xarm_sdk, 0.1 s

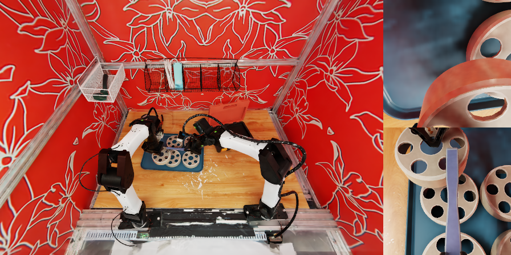R 306 66 139, 13 68 -72, 98 -18 0, 12. L 314 240 100, 1 0 -100, -31 -95 0, 41. Camera -143 45 865, 64 -2 -77, -5 -100 -2
right.set_servo_cartesian([305.7, 65.9, 139.4, 179.8, -44.1, 79.8])
right.set_gripper_position(112)
left.set_servo_cartesian([313.6, 240.3, 100.2, -179.9, -0.6, -18.3])
left.set_gripper_position(384)

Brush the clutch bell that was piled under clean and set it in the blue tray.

right.set_servo_cartesian([297.2, 71.0, 142.4, 180.7, -44.9, 79.8])
right.set_gripper_position(0)
left.set_servo_cartesian([313.6, 240.4, 99.2, -180.0, 0.1, -14.0])
left.set_gripper_position(191)
